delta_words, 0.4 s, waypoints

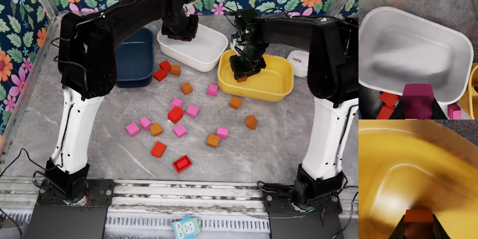R 214 666 537, -2 99 16, 97 -3 25, 31. L 20 562 615, 24 88 41, 95 -13 -28, 31. Camera 693, 0 88 48, 100 0 0

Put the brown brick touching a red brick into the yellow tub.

R left 10 down 3 away 2 ccw 2 tipleft 2 close 9 L right 27 up 1 away 54 tipaway 8 cw 8 close 11
